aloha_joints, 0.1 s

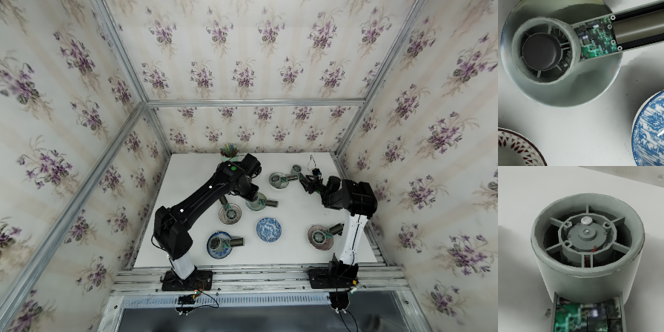R joints -13 132 56 53 -45 -15, 505 -288 35, 79 55 -27, 56 -83 -2, 50. L joints -40 100 99 -70 3 -7, 291 44 213, 22 -24 -95, -56 -82 9, 31. Camera -122 58 896, 65 -2 -76, -2 -100 1
[-0.707, 1.749, 1.721, -1.214, 0.058, -0.128, 0.34, -0.232, 2.298, 0.976, 0.923, -0.778, -0.263, 0.55]

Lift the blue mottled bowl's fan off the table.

[-0.707, 1.749, 1.721, -1.214, 0.058, -0.128, 0.00, -0.222, 2.323, 0.992, 0.942, -0.761, -0.254, 0.56]
